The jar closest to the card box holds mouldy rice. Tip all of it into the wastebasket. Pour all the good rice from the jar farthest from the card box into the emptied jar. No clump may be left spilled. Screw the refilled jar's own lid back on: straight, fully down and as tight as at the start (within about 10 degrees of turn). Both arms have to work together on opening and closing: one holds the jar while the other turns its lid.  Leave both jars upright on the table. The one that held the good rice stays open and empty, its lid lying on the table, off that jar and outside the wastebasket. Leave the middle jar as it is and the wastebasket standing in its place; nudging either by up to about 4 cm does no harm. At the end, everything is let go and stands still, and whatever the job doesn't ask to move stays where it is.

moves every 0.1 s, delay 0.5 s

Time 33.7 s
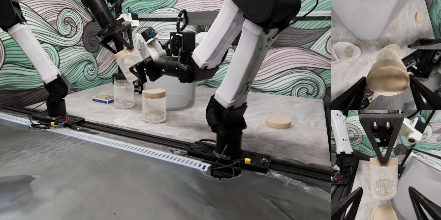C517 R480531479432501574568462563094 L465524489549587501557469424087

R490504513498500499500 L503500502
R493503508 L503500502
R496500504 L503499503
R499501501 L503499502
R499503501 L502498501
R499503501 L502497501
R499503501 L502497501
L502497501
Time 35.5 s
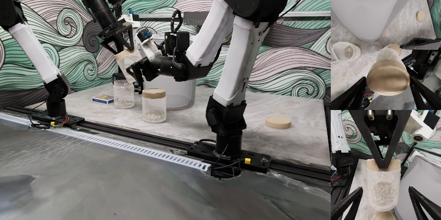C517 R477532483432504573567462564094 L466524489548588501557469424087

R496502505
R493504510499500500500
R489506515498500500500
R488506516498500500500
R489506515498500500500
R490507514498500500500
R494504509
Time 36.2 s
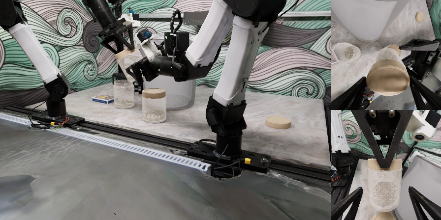C517 R476533484432505573567462564094 L466524490549587501557469424087

R497501505
R499497501
R500497501
R500497501
R500498501
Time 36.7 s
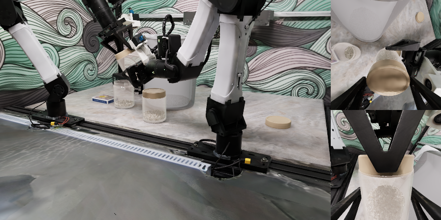C517 R472537490432509573566464566094 L466524490549587501557469424087

hold
hold
hold
hold
R500500500500500500460 L499500500498496500490
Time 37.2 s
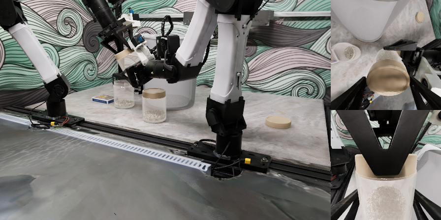C517 R471537491432509573566464566094 L466524490549587501557469424087

R500500500500500500460 L499501500496493500490
R500500500500500500460 L498501500484471501490
R500500500500500500460 L498501500473450501490
R500500500500500500460 L498501500466437502490
L499500499463431502490
L498499499462430502490
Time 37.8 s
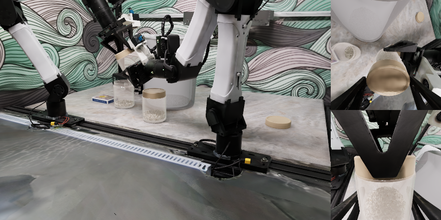C517 R471537491432508573567464565085 L466524490549587501557469424087

L498500498463431503490
L498501498465435503490
L498501498467439503490
L499502499478460502490
R499501499 L499503498488480502490
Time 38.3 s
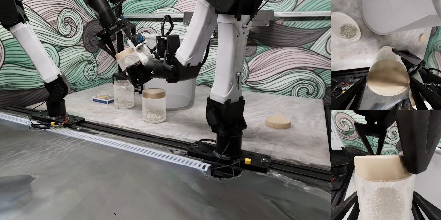C517 R471537491432508573567465566085 L466524490547588501586455476087

R499501498 L498506497494493503490
R498501498 L497507496496497504490
R498500498 L493502496496498505490
R498499498 L490498495496499505490
R499499498 L487493495496499505490
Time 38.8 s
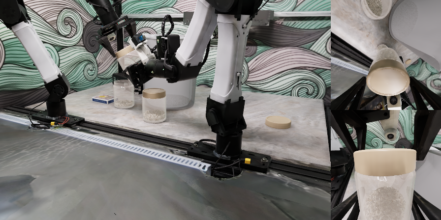C517 R472537491433508574568465565085 L466522490546589503577459548087

R499499498 L486492495497499505490
R499499498 L489490496497499503490
R500495500 L485494498497499506490
R502493502502501502490 L483505497496499509490
R502493502502502502490 L483512496496500511490
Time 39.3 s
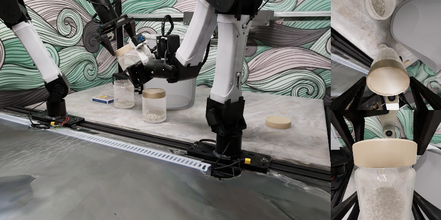C517 R472537491433509574568465565085 L465521491545589503576460552087

R502493502502501502490 L483519494496500512490
R502493502502501502490 L484519495497500512490
R501493501502501502490 L484518495497500512490
R501493501 L484518495497500512490
R501494501 L485517495497500511490
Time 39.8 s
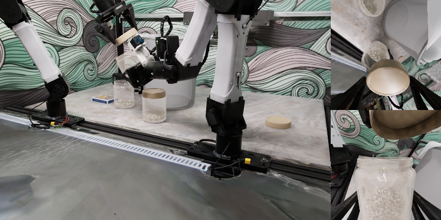C517 R471539491432511572565464567085 L466511491553585504571453553087

R501496501 L488514496497500508490
R501497501 L491510497498500506490
R501498501 L495506498499500504490
L498502499
hold
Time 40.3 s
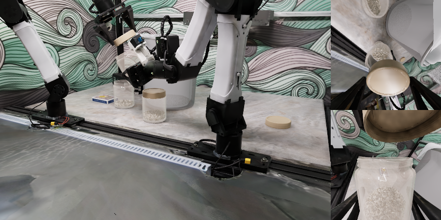C517 R471538491432510573565464567085 L464512491549587503573457553087

hold
hold
L491499506501503500490
L481498512502506502490
L472494532507506505490
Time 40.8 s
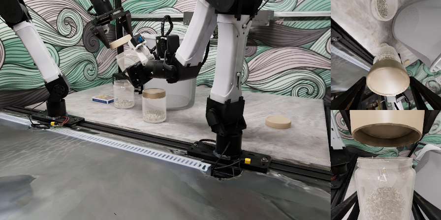C517 R471537491432509573566464566085 L462515490543590501576463554087

R500501500 L467490546513506506490
R497493499503499498490 L466491558517509509490
R493486498505498496490 L467497563518514513490
R487467498511497494490 L469513568516521518490
R481450498516496493490 L470524571514526521490
R483432504519498491490 L474537570510531521490
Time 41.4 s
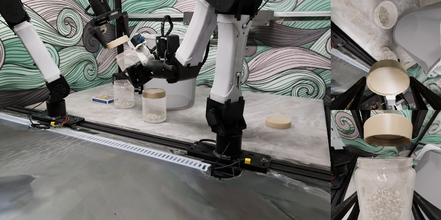C517 R471537491432509573566464566085 L457516497540591503576464554087

R489426508520500489490 L478545569507534520490
R505429518516505486490 L482554567504535517490
R517436526512509483490 L484558567503534514490
R533450536506514480490 L484559566503532511490
R546461543502518479490 L484558567504531509490
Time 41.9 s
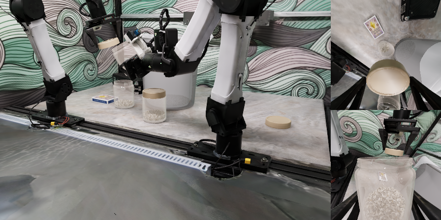C517 R468528490430504572563456564085 L444520523524596512587473542087

R558476545496520478490 L482557568505528507490
R564485545493521478490 L480557568506525506490
R570495543490522478490 L476554568508521505490
R571502542489521478490 L474550568509518505490
R572514542487521477490 L477544558509513503490
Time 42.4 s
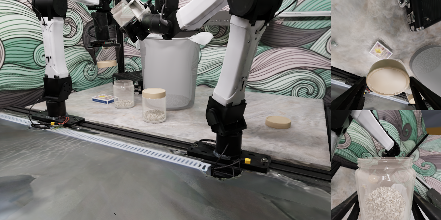C517 R471496499437493577562436545085 L436543547508600502599491510087

R573521541485521477490 L482538549509509502490
R565525535485519474490 L490528532507505501490
R558523529486517473490 L495521519505503501490
R541521519488513470490 L497516510503502501490
R530519512488510468490 L497516503
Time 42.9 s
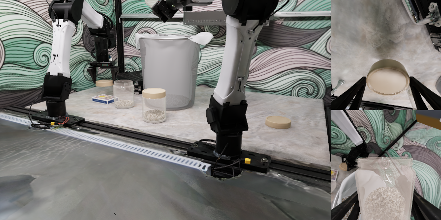C517 R496483515460502591560426528085 L428566566503600500599497488087

R516517505489507465490 L496513501499501502490
R508514501489505464490 L496509500
R502511500490503463490 L496506501
R496509501490501462490 L496506501
R495506502491501462490 L496506501
